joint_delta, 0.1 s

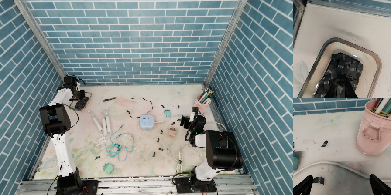R joints -7 90 21 41 -1 1, 377 -348 62, 88 -10 -47, -12 -99 -1, 92. L joints 12 137 116 -38 0 0, 575 418 63, 52 10 -85, 19 -98 0, 14. Camera -133 -47 881, 65 -2 -76, -3 -100 0

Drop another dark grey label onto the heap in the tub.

L499502507495499499486
